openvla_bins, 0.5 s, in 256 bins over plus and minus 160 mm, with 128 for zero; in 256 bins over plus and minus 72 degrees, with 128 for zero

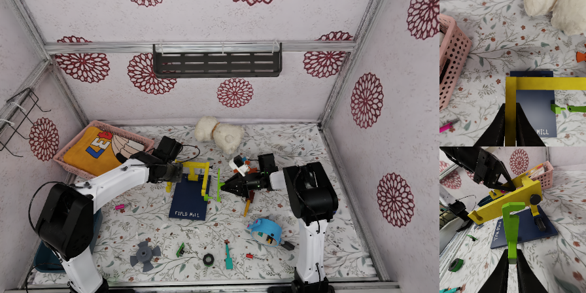R 19 152 950, -97 17 17, 9 -42 90, 10. L -175 100 939, 5 18 98, 99 8 -7, 12. Camera 900, 0 -65 -76

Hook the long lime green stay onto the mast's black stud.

128 128 128 128 128 128 0 128 128 128 128 128 128 0
